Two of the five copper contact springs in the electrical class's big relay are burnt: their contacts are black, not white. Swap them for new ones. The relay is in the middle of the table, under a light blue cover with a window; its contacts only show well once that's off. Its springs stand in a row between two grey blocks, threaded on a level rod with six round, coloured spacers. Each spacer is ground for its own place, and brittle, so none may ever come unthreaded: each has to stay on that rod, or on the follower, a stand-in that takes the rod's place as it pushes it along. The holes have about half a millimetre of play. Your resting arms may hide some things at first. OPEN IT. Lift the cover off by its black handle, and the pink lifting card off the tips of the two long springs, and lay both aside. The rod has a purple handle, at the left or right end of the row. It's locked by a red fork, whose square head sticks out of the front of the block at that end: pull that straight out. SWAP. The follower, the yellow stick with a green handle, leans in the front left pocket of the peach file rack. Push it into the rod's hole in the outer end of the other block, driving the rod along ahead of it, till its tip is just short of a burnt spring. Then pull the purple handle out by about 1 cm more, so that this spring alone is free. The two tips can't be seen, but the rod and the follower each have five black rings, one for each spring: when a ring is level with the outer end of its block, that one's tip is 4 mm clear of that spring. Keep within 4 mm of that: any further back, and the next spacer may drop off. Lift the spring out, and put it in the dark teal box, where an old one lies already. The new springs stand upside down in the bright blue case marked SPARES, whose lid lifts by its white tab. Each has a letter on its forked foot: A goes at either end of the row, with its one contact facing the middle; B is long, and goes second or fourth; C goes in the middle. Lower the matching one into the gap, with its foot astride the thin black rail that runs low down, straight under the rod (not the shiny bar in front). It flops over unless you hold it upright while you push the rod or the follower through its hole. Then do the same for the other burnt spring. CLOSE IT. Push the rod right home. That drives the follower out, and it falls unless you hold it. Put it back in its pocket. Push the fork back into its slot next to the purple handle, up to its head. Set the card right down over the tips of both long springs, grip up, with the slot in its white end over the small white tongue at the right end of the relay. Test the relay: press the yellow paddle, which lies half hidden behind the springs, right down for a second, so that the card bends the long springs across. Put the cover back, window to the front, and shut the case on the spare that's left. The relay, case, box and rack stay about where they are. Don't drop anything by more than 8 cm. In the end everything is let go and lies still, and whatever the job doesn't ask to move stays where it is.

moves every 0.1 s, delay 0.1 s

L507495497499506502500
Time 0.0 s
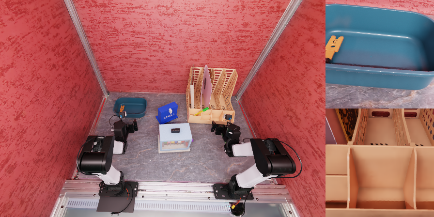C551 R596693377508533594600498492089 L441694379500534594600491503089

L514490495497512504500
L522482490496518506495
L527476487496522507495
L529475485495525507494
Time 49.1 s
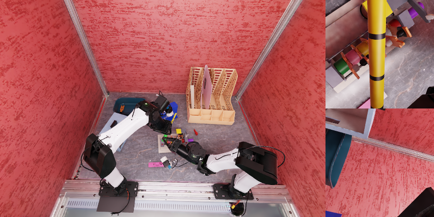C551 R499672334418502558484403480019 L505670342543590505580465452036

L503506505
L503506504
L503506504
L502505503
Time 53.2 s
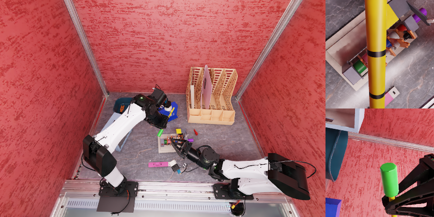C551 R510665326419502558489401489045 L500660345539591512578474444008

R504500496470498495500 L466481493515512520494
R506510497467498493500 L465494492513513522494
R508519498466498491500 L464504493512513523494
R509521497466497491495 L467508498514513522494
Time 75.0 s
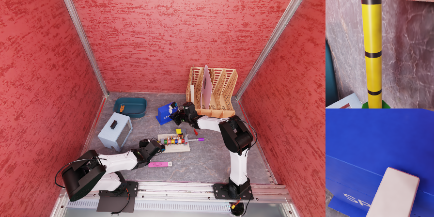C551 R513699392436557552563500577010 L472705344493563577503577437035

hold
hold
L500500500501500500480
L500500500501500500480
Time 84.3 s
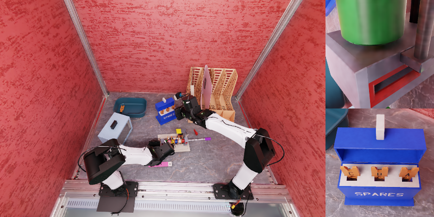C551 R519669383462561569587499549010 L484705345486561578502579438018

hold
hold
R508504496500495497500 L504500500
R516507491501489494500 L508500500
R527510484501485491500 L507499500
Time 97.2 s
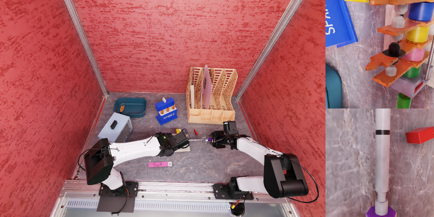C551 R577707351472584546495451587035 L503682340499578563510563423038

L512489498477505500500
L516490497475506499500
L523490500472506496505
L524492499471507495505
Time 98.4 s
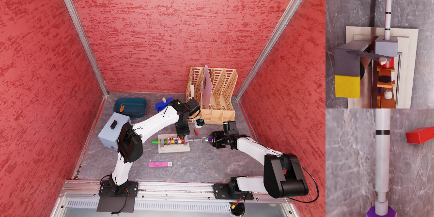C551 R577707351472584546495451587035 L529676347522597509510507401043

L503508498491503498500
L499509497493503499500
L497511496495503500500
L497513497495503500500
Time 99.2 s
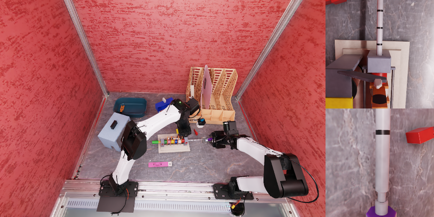C551 R577707351472584546495451587035 L532679347525597503509501400043

L495509498497502501500
L494509498497502502500
L494508498497502502500
L494506498497502502500
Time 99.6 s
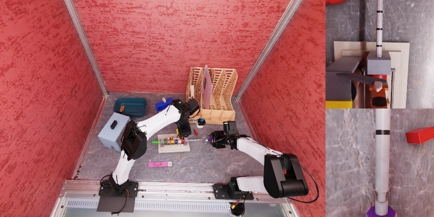C551 R577707351472584546495451587035 L532680347526597502509500400043

L495506497498501502500
L496505497
L498503497
hold
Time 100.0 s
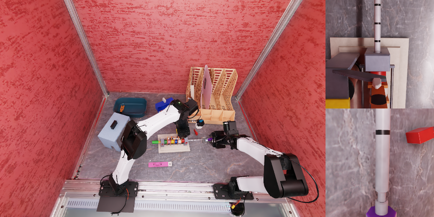C551 R577707351472584546495451587035 L530681346525597500508498400043

hold
hold
hold
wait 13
R500500500500500500481
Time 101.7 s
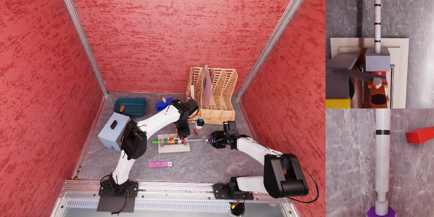C551 R577707351472584546495451587035 L530681347525597501508499400043

R500500500500500500481
R500500500500500500490
hold
hold
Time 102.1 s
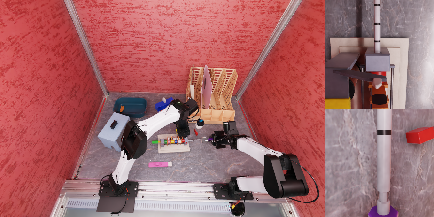C551 R577707351472584546495451587019 L530681347525597501508499400043

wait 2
R500500500500500500507
R502499499499500500500
R505499497
R506498496498499500500
R505497499499499500500
R506496501500500500500
R505496502
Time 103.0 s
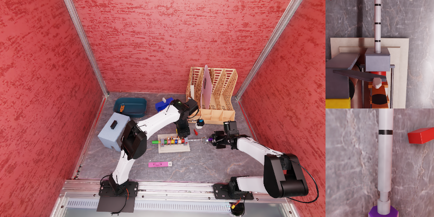C551 R577707351471584545495452587019 L530681347525597501508499400043

R505496502
R505496502
R504496502
R504496501
R504496502
R504496502
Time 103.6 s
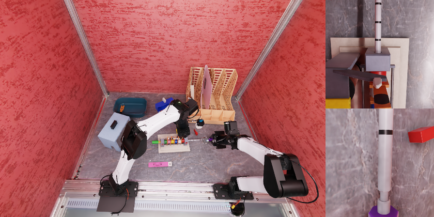C551 R577707351471585545495452588019 L530681347525597501508499400043

R503496502
R501497502
R499497502
R499497502
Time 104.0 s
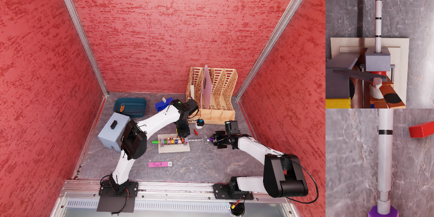C551 R579707351471585544495453588019 L530681347525597501508499400043

R500497502
R500498502
R500498502
R499498502
R500498502
R500498502
R500499502
R499499502
R499499502
R499499502
R500499502
hold
R500499502
R499499501
R499499501501500500514 L502502496501500498511
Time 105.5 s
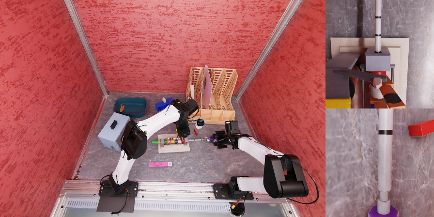C551 R579706351472585544495452588019 L530681347525597501508499400043

R500500501500500500508 L503504492502500497511
R501501500500500500514 L501513491501500498509
R501502498498500500509 L500513492
R501503496498500500506 L500511497502500497500
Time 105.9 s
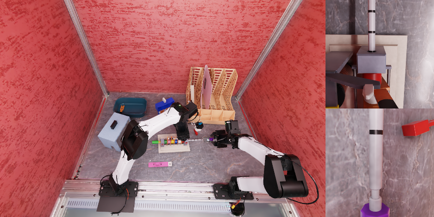C551 R579705352472584546495451587037 L529688344522598498508496400056

R500504496 L499512499502500497500
R501496492 L500504500502500497500
R502489489498499500500 L501498500502500497500
R503483488499498501500 L502492501503500497500
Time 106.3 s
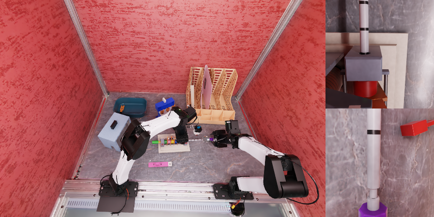C551 R579705352472584546495451587038 L529693344521598498508496400056

R503484488 L501492500502500497500
R500494488497498501500 L500492500502500497500
R500499486495498501500 L499492499
R500501485494498501500 L499492498
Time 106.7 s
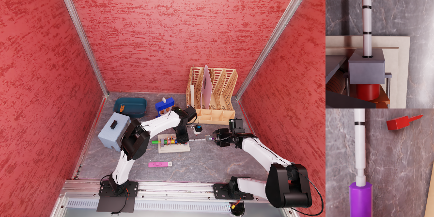C551 R580699351473583549495448585038 L529693344522597499508497400056

R501499486495499501500 L499493498
R501497487496499501500 L500495499
R502497487496499501500
R502497487496499501500 L500502499
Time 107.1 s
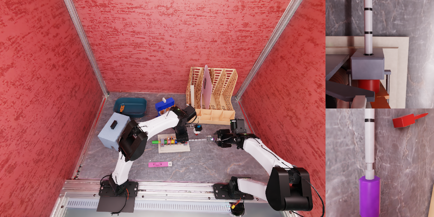C551 R582697349473584548496450586038 L529691344525597501508499400056

R500499489496498501500 L500502499
R498501490496498501500
R497503491497498501500
R497503492497498501500
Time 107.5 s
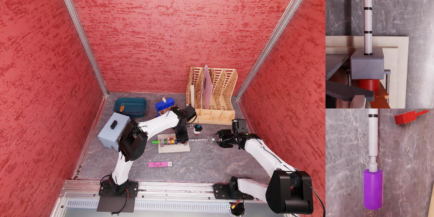C551 R583696348474584547496450587038 L529691344524597500508498400056

R497503493497498501500
R497504493497498501500
R498503494497499501500
R498502496
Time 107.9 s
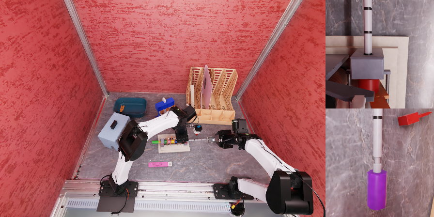C551 R582696347473585546495451587038 L529691344525597500508498400056

R499502497
hold
hold
L499503506500500501483
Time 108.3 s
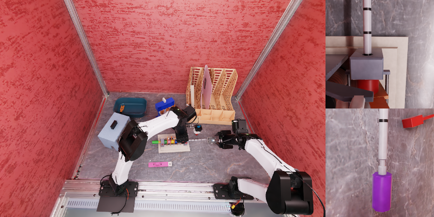C551 R582697346472585544495453588038 L529691344525597500508498400056

L498504512499500501483
L499504512499500502474
L499504512499500502482
L499504508499501502479
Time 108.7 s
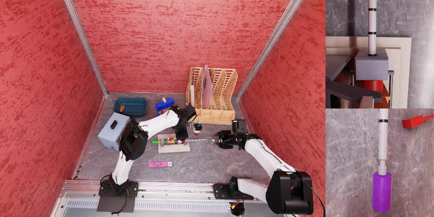C551 R582697346472585544495453588038 L529691346525597500509498400028

L499504505500501502487
L500503504500502501493
L500503504500501501495
L500503504500501501495
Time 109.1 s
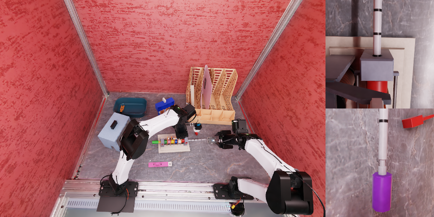C551 R582697346472585544495453588038 L529691346524597500509498400016

L500503504500501501495
L500503504500501501505
L499503503
L496495500499501502500
L494486497498500503500
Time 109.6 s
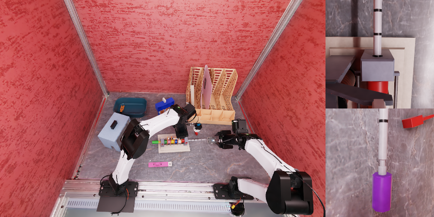C551 R582697346472585544495453588038 L530691347524597499508497400016

L495476498499500503500
L495469498
L494461496501500500500
L493456494501500499500
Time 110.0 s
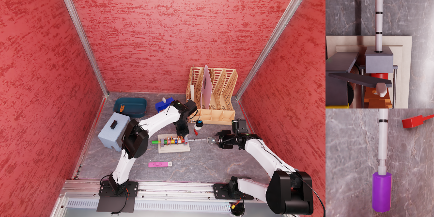C551 R582697346472585544495453588038 L530684347523597499508497400016

L491447491502500497500
L490438490504500495500
L492443490505500494500
L494448490505500494500
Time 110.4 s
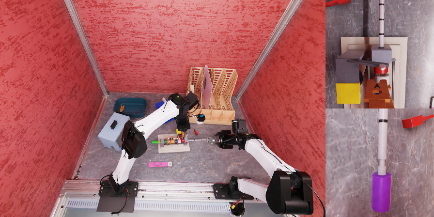C551 R582697346472585544495453588038 L529668347528596502507500400016

L495462491504500495500
L495473492503500496500
L495484492
L496486492
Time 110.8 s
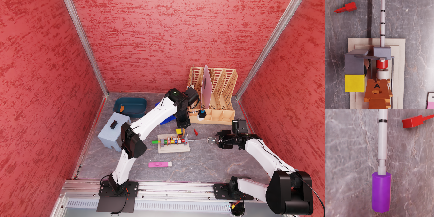C551 R582697346472585544495453588038 L529662347530595504508502400016

L497486493502500498500
L498486494502500497500
L498487494502500497500
L498490496
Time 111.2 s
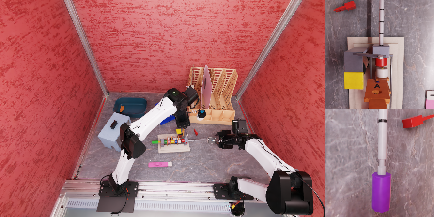C551 R582697346472585544495453588038 L528659346531595505508503400016

L500497498
L501503500
L502506501
L503504501
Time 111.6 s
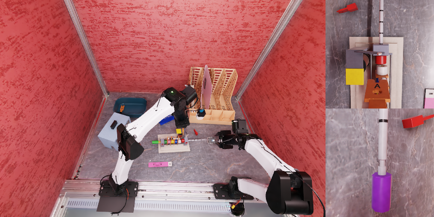C551 R582697346472585544495453588038 L527658345532595506508504400016

L503502502
L503502502
L502502501
L502502501
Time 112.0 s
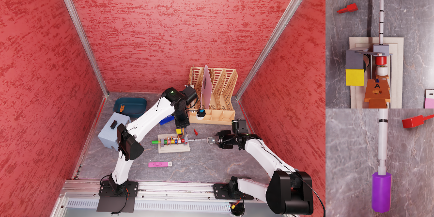C551 R582697346472585544495453588038 L527658346532594506508504400016

L501502501
L501502501
L501502501
L501502501
L501502501
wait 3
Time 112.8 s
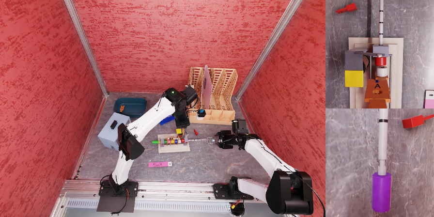C551 R582697346472585544495453588038 L528659346532595505508503400016

hold
hold
R493497507499505502500 L491501507501499498500
R486494514497510504500 L484502515502499495500
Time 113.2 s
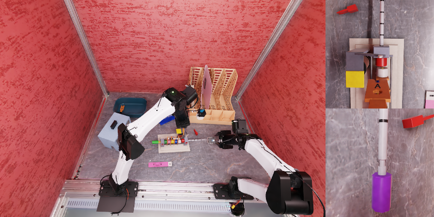C551 R582697346472585544495453588038 L528659346532594506508503400016

R479487523497514507500 L472501521503498493500
R475476531500516509500 L464492526505497490500
R474469536503518510500 L462483526508497488500
R483475527503515508500 L477481515508500490500
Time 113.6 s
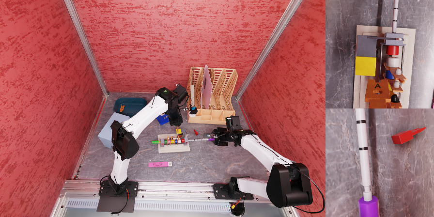C551 R575695350471585543505457590038 L519663353534594506514501401016

R483479525501515508500 L479486513507501491500
R481481524500516509500 L476492515506501492500
R474479528500516510500 L468496517505500492500
R480480524501513508500 L472494515505500493500
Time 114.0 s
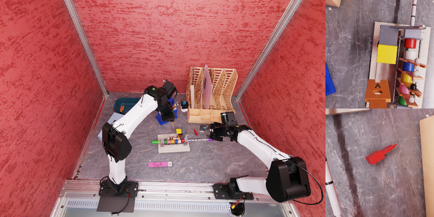C551 R569691356470584546519458589038 L510661359541591510518503402016

R481480525501514509500 L473491515506500492500
R479480526501516510500 L473491514507501491500
R473479529501516511500 L468494515506500491500
R479481524502513509500 L474493512506500493500
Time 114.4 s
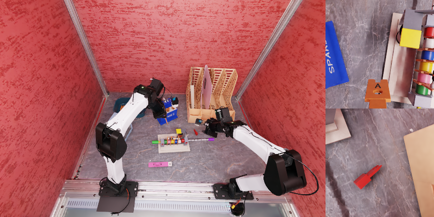C551 R562688362469582547532462587038 L500662366546588513523503403015

R480481525502514509500 L476494513506500493500
R478481526501515510500 L475495513506501493500
R472479530501516511500 L469497515506500492500
R478481525502513509500 L474495511505500493500
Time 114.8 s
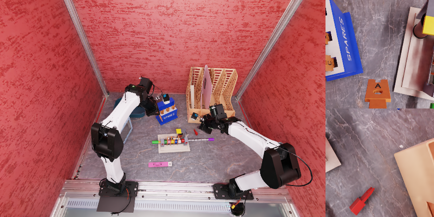C551 R556686367468581549544467583038 L491664372550585517528503404015

R479482524502514509500 L476498512505500493500
R478482525501515510500 L477501512505501493500
R472481529501516511500 L472506515503500492500
R477483525502513510500 L475507513502500494500
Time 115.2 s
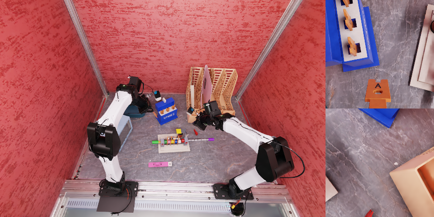C551 R549684373468580551556472578038 L481664378554581522533504406015

R478483525502514510500 L476507516503500494500
R477484526502515511500 L476505518504501493500
R471483530502516512500 L471502522506500492500
R476484525502513510500 L476499518506500494500
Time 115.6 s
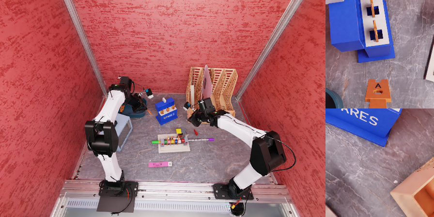C551 R542683378467578553566479572038 L471666383558578525537502407015

R476484525502513510500 L476499519506500494500
R475484526502515511500 L477500518506500493500
R471484529502516512500 L472503521505499492500
R477487523502513510500 L477504516504499493500
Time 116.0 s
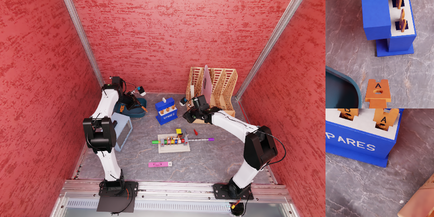C551 R534682384467576556576487563038 L461668391561573530542503409015

R477488524502513510500 L476504517504499493500
R475488525502513511500 L476503517505500493500
R468488529502514512500 L471503521506499492500
R474489522503511510500 L477503515505500494500
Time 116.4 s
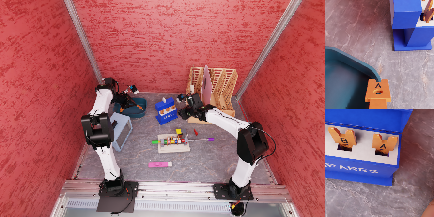C551 R527682390467575558583494555038 L451671397564569534546501411015

R484491521503509508500 L476504514504499493500
R493493522502507506500 L476504516504499493500
R494493527503506505500 L471506520504499491500
R495493522503504504500 L468511519503498491500
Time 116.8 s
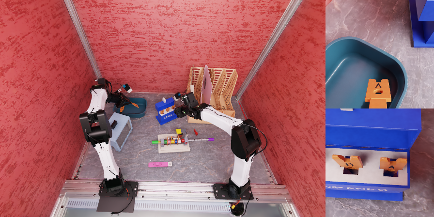C551 R523683394466574558586499551038 L442674403566564539550501414015

R497493516503503504500 L470512514501498491500
R498490511503503503500 L477510509501499492500
R497489511504502503500 L484506507501500493500
R496489510504502503500 L491502504501500494500
